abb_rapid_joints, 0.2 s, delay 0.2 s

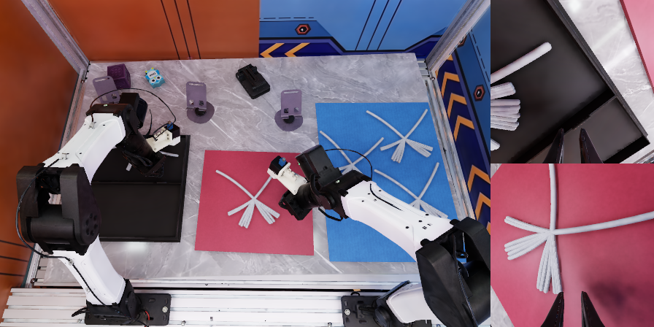R joints 31 94 50 -25 -19 -9, 260 -78 50, 11 47 -88, 72 -65 -25, 17. L joints -2 114 83 -65 9 38, 343 268 54, -11 -16 -98, -62 -76 19, 16. Camera 18 4 863, 40 3 -92, 1 -100 -2
T_ROB_R: MoveAbsJ [31.2,94.0,50.2,-25.5,-18.9,-9.1], vmax, fine, tool0;
T_ROB_R: g_MoveTo 16.9;
T_ROB_L: MoveAbsJ [-1.6,114.4,83.3,-65.0,8.8,37.6], vmax, fine, tool0;
T_ROB_L: g_MoveTo 16.2;

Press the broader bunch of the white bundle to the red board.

T_ROB_R: MoveAbsJ [30.7,94.3,47.6,-18.7,-21.5,-11.6], vmax, fine, tool0;
T_ROB_R: g_MoveTo 0.0;
T_ROB_L: MoveAbsJ [-8.3,106.0,75.5,-57.2,13.8,14.6], vmax, fine, tool0;
T_ROB_L: g_MoveTo 15.8;
